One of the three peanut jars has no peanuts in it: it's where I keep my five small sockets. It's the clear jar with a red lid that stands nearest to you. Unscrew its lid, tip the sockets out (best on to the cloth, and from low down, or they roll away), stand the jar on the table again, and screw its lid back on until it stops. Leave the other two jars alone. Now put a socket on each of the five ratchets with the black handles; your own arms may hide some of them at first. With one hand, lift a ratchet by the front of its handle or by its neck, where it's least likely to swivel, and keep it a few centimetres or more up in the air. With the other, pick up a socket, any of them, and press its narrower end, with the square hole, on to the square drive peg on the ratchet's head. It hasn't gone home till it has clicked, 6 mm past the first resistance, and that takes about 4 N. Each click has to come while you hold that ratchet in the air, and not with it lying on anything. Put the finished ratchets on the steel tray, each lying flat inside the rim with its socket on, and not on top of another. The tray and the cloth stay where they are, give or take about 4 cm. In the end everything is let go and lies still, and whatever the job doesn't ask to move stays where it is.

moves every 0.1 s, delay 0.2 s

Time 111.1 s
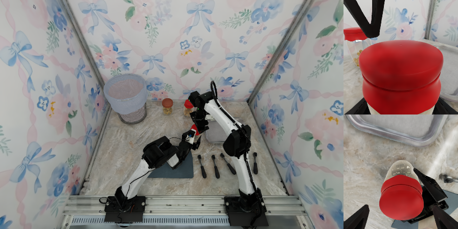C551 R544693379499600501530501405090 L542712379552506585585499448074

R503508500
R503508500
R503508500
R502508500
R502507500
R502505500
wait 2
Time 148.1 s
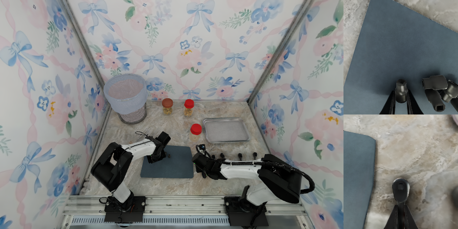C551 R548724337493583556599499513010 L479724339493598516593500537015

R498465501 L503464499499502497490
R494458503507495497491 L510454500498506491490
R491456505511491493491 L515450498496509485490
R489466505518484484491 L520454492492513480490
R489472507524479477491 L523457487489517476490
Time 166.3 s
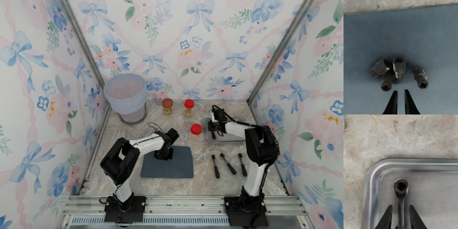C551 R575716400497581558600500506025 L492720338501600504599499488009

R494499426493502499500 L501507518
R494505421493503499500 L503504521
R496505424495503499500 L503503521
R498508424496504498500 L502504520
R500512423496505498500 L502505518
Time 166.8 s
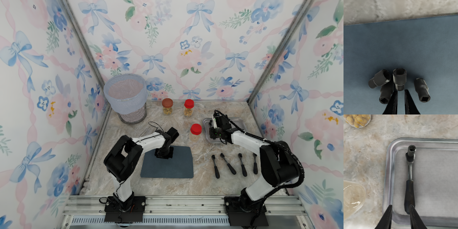C551 R571707378494581559600501509025 L492722341501600504599500487009

R500518424495505498500 L501505518
R502521426495506498500 L500504517
R505523430495507497506 L499500513
R507523432496507496506 L498496509
R511520448496508496500 L498491505
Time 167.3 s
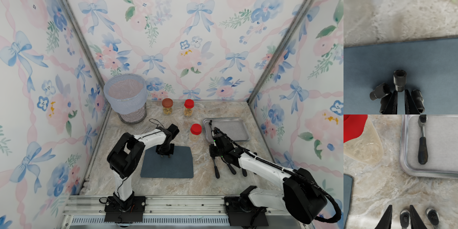C551 R566708350491580559599503511027 L494722347502600505599499487009

R515518462496509495500 L497487504500500501500
R517515479496509495500 L498485509508500500510
R518514487497508494500 L499483514516500498510
R516513491497506494500 L500484517520500498516
R515512492498504495500 L501487519520500498510
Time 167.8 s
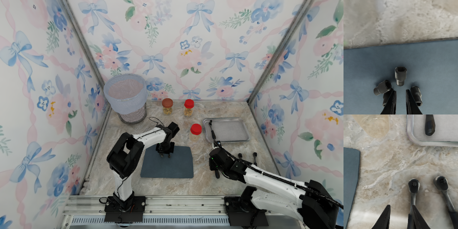C551 R564710335492581558600504509030 L493719347502600506599499487015

R514512492497503495500 L503493519515500499505
R514512492497503495500 L502497516510499500500
R511510494498503495500 L501498513507499500500
R507506497499502497500 L501499510505499501500
R504504498 L501499508504499501500
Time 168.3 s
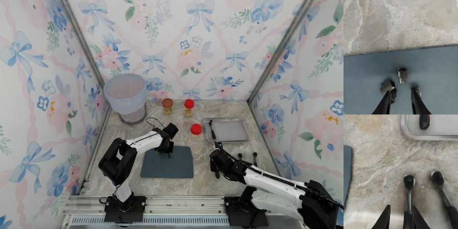C551 R567712333496582557600502506030 L493715350504598521599499486028

R502502499 L501498508504499500500
L501499507504499500500
L501499505
L500500503
hold
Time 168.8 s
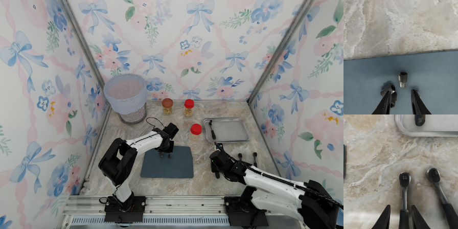C551 R568713333498582557600500504030 L493715352503597525599500487028

hold
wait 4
R500504502 L501503499
R501508505 L502507499
R502513508500501500500 L503512499
R501514512 L504515500499501500500
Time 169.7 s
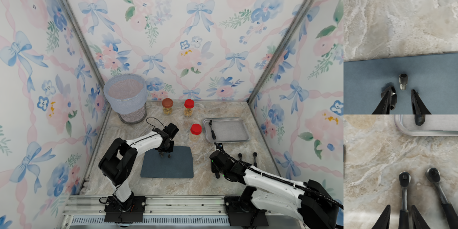C551 R568714333499583556600499504031 L493715352503597526599500487028

R498511512 L503516500
R495508511502500503500 L503517502
R493505509502499504500 L502517501
R493506508502499504500 L502516502
R494506506502499504500 L501515501
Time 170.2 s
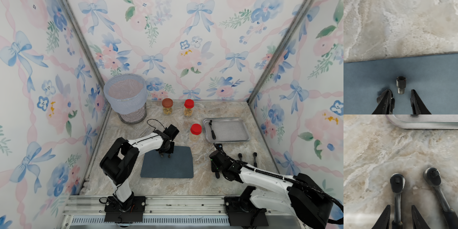C551 R571720335503584555600496501031 L494718352504596526599500487028

R494507505502499503500 L501515501
R494506505502499503500 L500516501
R494503504502499503500 L500515501
R494500504502499503500 L499512501
R495498504501499503500 L499509500
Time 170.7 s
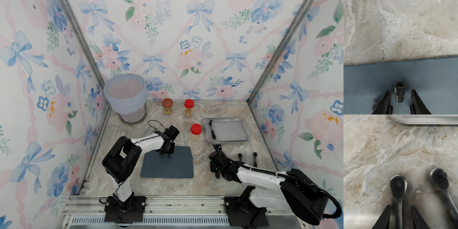C551 R571723336502583555600497501031 L495721353504596527599499487028

R495498503501499503500 L499508500
R496499503 L499508499
R496499502 L499508500
R497499502 L499507499
R498500501 L499504500
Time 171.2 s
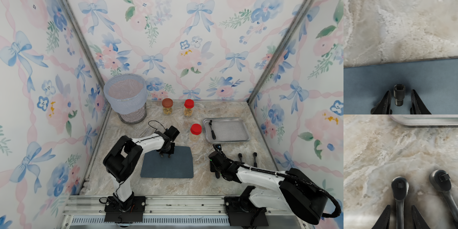C551 R570723336501583556600498501031 L495722353504596526599500487028

hold
hold
hold
hold
R500500500500500499469 L501500500500500500472
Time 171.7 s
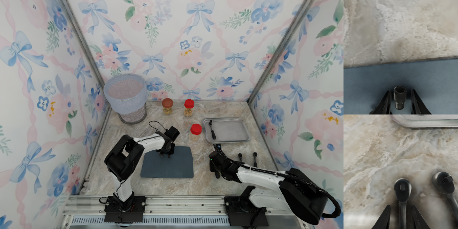C551 R569723337499583556600500502031 L495724353503597525599500486028

R500500500500500499469 L501500500500500500472
R500500500500500500488 L500500500500500500486
R499500500500500500491 L500500500500500500486
R499500500500500500491 L501500500500500500486
R499500500500500500491
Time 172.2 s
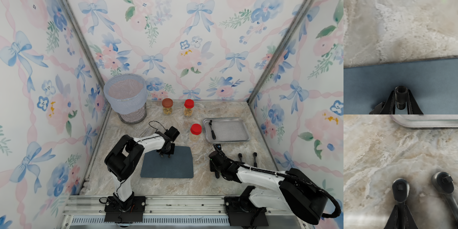C551 R569723337499583556600499502010 L495724352503597525599500486015

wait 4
R500495500 L500495501
R500489500 L500490501
R499476500500500501491 L502476500501501498490
R498464500499499502491 L504464500502503497490
R487459502499494508491 L511453498505509491490
R479462500497490513491 L518444498508514486490
R468475495492482520491 L526441496511521480490
R457483491488475527491 L531443494513526476490
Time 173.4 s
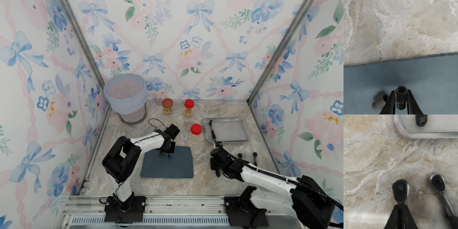C551 R568715337495583556600503505010 L497717353508596526598497482015

R446484491487470533491 L534448492514528474490
R437481491488466538491 L535451492514529474490
R430477494490465542491 L536450495515529473490
R428472495492464545491 L538448496516529472490
R430466497494466545491 L537447495516529472490
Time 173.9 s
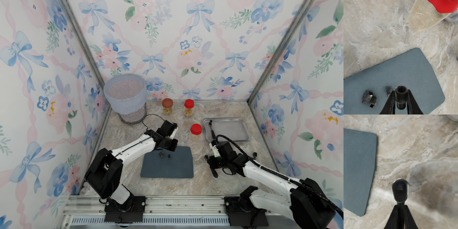C551 R556715333459585532591535522010 L507699350541586531585476454015

R433460500496468544491 L537446494516529472490
R439453504499473539491 L534456494515525475490
R445450508501477535491 L531464494514520478490
R457452508502483527491 L527480495511514484490
R468459506502487521491 L523494495508509489490
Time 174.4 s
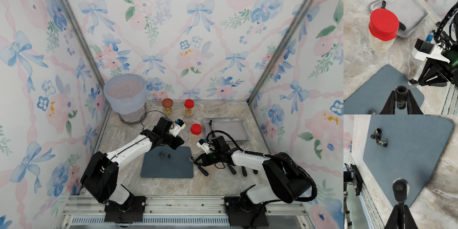C551 R536713331422562500558573536010 L519687349571567523559463428015

R479468500502490514491 L522504497506506493490
R486476498501493510491 L522511496505504494490
R490481497501495508491 L518511496504503495490
R492483498501495507491 L514508496504501495490
R492484498501496507491 L508503497505500495490
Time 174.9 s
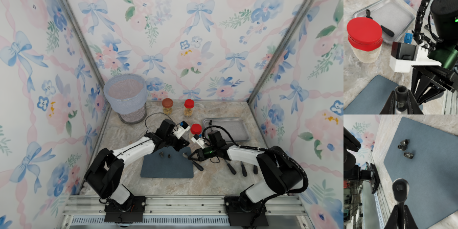C551 R528705334414550493543580541010 L526690348578560519549462421015

R492484499501496507491 L504502497505500495490
R493486499501496506491 L502499498504499496490
R495488500501497504491 L502496499504499496490
R497493500501498503491 L503492500504500496490
R499498499 L503491500504500496490
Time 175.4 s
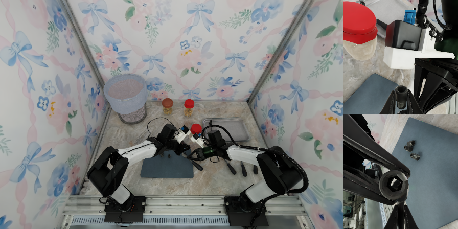C551 R526702334412546491538582543010 L527696346578559519548462421015

L503490500503500496490
L503491500503500496490
R501502500 L503491500503500496490
R501502500 L503491500503500496490
R501502500 L503491499503500497490
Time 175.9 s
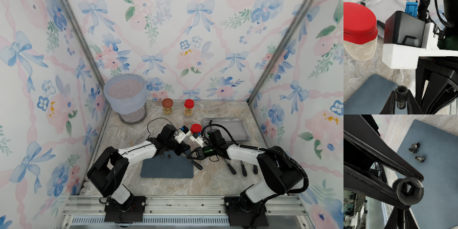C551 R525701334411544490535583544010 L527696346579559520548463421015

R501502500 L502491499502500497490
R501502500 L501491500
R501502500 L500493501
L500497500
hold
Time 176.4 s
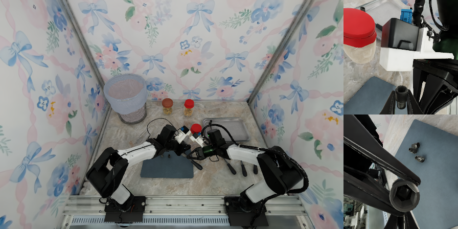C551 R525701334411544490535583544010 L528695346580556521547463420015

R501502500
hold
R501502500
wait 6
L500500500503497504490
L500500500506494507490
L499500500511490512490
L497502502514486516490
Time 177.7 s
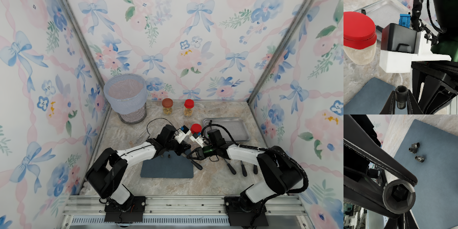C551 R525701334411544489535583544010 L528694346580556523548464420015

L494505505516482518490
L491507509516480519490
L488508511516479519490
L486506512516479519490
L485505511513483514490
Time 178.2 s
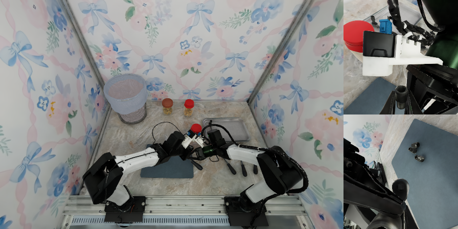C551 R525701334411544489535583544010 L531693343567561541560487421015

L485504509509487510490
L485505507505491506490
L487508502503493504490
L489507500502495503490
L493503500502496502490
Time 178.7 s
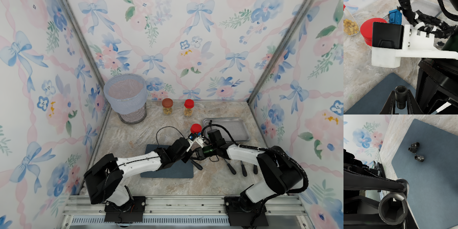C551 R526701334411544489535583544010 L527695344553564556571504429015

L496499502502497501490
L498497503502497500490
L498498503502498500490
L498499503502498500490
L498499503502498500490
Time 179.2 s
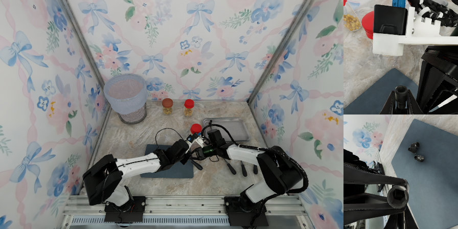C551 R526701334411544490535582544010 L525697343551565557572505430015

L499498503
L499498502
hold
hold
hold
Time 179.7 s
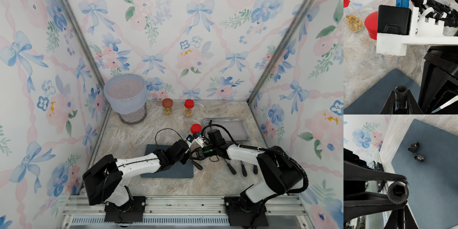C551 R526701334411544490535582544010 L525697344550564559573506432015

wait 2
L500501500
L499502500
L499503499
L498503498
L498502498
L498501498
L498501498
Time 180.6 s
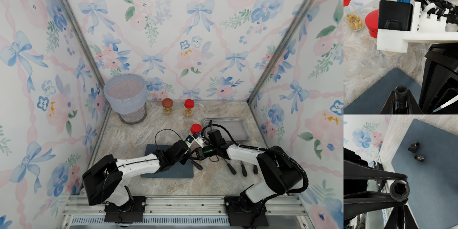C551 R526701334411544489536583544010 L524697343549564559573506432015

L498503497
L497504497
L496505496
L496505496
L496505496
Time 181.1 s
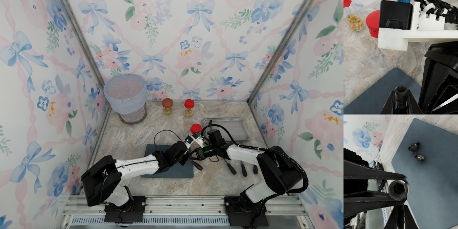C551 R525701333411544489535583544010 L524698343550563559573506432015

L492511493497500504490
L489517490495500507490
L484525486493501511490
L481531483491502513490
R500499502 L480531484491501513490
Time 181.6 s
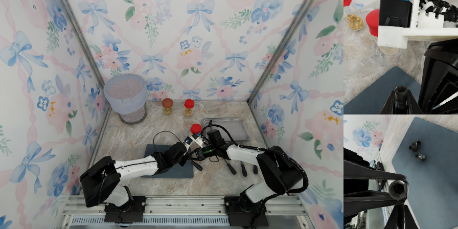C551 R525701333411544488535583544010 L523698342551562560573505432015

R501499503 L478535483490501515490
R501498504 L475539481489502517490
R501498504 L474542480488502518490
R501498503 L474540481488502517490
R501498503 L474541481488502518490
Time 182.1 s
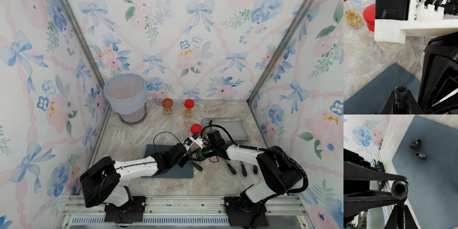C551 R525702332411544488535583543010 L522699340550564558573506432015

R501498503 L472543479488502519490
R501498503 L471545478487502520490
R501498503 L469547477486503521490
R501498504 L468550476486503522490
R500498504 L468550476486503522490
R500498504 L468549476486503522490
R501498504 L468550476486503522490
R501498504 L468549476486503522490
R500498504 L468550476486503522490
R500498504 L468549476486503522490
R500498504 L468549476486503522490
R500498504 L468549476486503522490
R500498504 L468549476486503522490
R500498504 L471545479487503520490
R500498504 L474540482489502518490
R500498504 L478534485491502515490
R500498504 L481529488492502513490
R500498504 L485523491494501511490
R501498504 L489517494496501508490
R500498504 L492512497497501507490
R500498503 L495508500498500505490
R500499503 L498504502499500503490
L501500503500501501490
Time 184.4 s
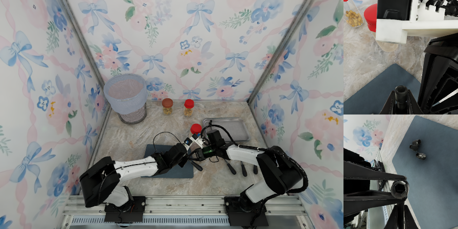C551 R525701332411544488535583544010 L523699341550563559573505432015

L501500502500501501518
L501501501500501502518
L501502501499502502515
R497498494 L501502501
R496497491498497501491 L501502501
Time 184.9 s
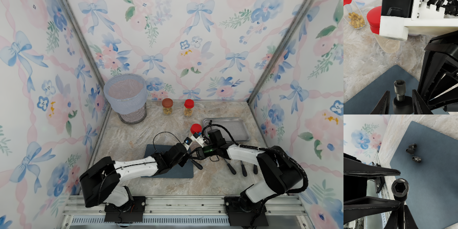C551 R526702335411545492537582544010 L522698341550563560574506433031

R496497492498497501491 L501502500
R497497493498497501491 L501502500
R497496494
R498496497 L500497499
R498496497 L498493498
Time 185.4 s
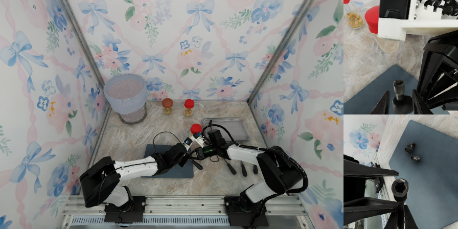C551 R526702334412546491538582543010 L523698341550563559573506432031

R506496502502502498491 L493485494
R513497506504505494491 L489476490
R532498516508513484491 L485476489
R548502525512520474491 L483482491500498498500
R568506536515529464491 L481501494
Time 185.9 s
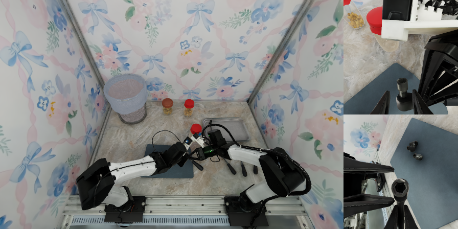C551 R527700333412547492539581543010 L521694340550564558572506431031

R579510539516533457491 L479517496
R583516542514534455491 L477528497497498501500
R584518543513533455491 L477527500
R578520552511529460491 L481519502500498496500
R571517559510525465491 L484515503502499494500
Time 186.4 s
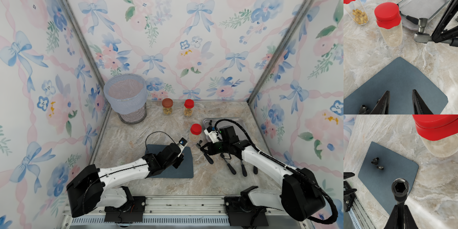C551 R548698346438573529578551537010 L514696337548566558573506432031

R562516570509520471491 L485514503502499494500
R555516574508517475491 L486514504502499494500
R551514578509514478491 L486514504502500495500
R549511581510513480491 L486514504502500495500
R545511575510511483491 L485515503502500495500
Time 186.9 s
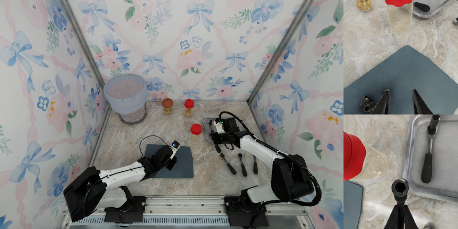C551 R569704368475585546597519517010 L506705338548566558575503434031

R542512567508509485491 L485516502502500495500
R536517552506506488491 L486516502502500495500
R532520543504504491491 L487515502502500495500
R526524532503503493491 L491511502502501496500
R521527525503503494491 L494508501502501496500
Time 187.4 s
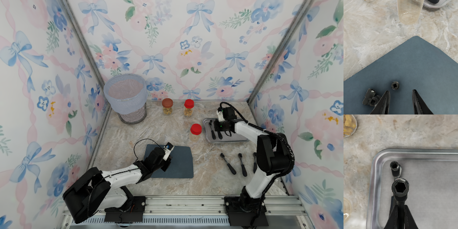C551 R581709393490584553599506509010 L499713339548565559577501436031

R516527518503502494491 L499503500502501497500
R513526514503502495491 L500502499502501497500
R512522511503503495491 L499502499
R513520507503503495491 L498503498
R513519504502503495491 L497504498
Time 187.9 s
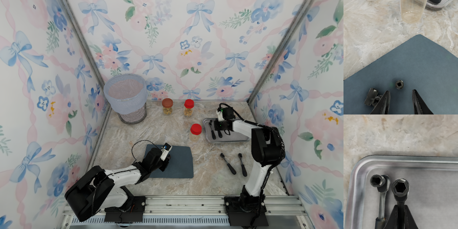C551 R584717399492584554600504509010 L497714340550563559576500435031

R513519501501503495491 L497505497
R513519499499503495491 L498504498
R514519498499503495491 L499502499
R514518498499503495491
R514517498499503495491
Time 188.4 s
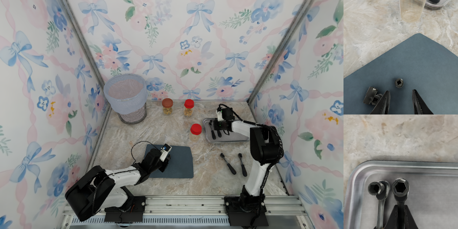C551 R583718401492582556600504509010 L497715339551562559576499435031

R514518497498503495491
R512516496498503496491
R509509498499503496491
R505502500
R502499501
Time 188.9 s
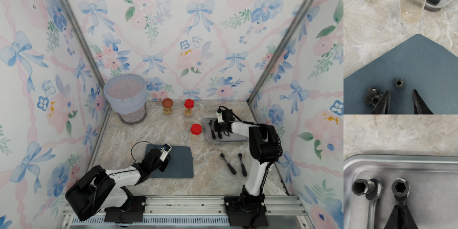C551 R586722400494583555600502508010 L497715340551562560576499435031

hold
hold
R498500499
hold
R499500499499500501517
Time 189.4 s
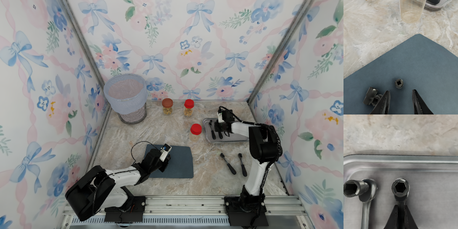C551 R587722401497583556600499506010 L497715340551562560576499435031

R499500499499500501517
R499500500500500501514
hold
hold
hold
hold
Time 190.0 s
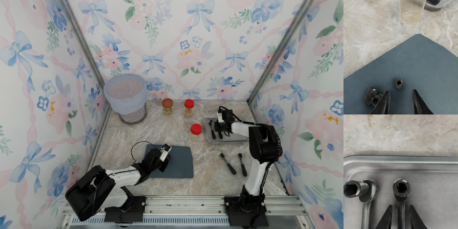C551 R587722401497583556600499506025 L497715340551562560576499435031

hold
R500496497
R500492496
R500481490499499500500
R500470484
R499462467500495500500
R498461452501492501500
R497472435500489500500
R495481428499486500500
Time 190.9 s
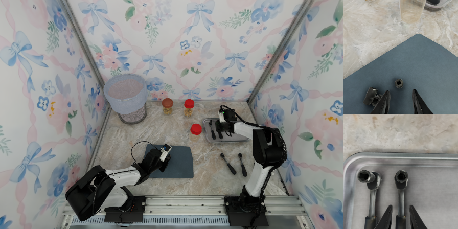C551 R587715395496583556600499507025 L497715340551562560576499435031

R495490425499485500500
R495494425499484500500
R495501424499484500500
R495506422499484500500
R495510426499485500506
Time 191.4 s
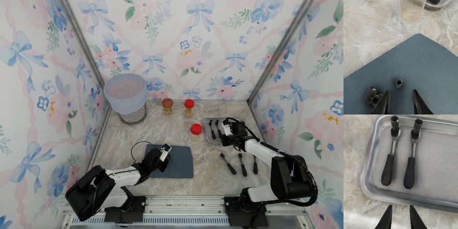C551 R586709366488583555598500522025 L497715340551562559576499435031

R495512430498485500506
R496510447498488500500
R496509460497490500500
R497508475496493500500
R498506484496495501500
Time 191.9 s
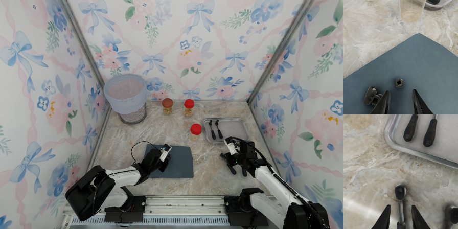C551 R586711341479581555593499536030 L497715339551562559576499435031

R498505490497497501500
R498504493
R498503494
R498502495
R498501496
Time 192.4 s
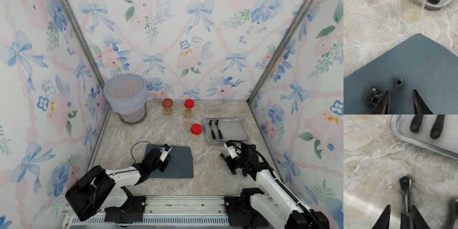C551 R585713337478582552592500540030 L497715339551562559576499435031

R499501497
R500501498
hold
hold
hold
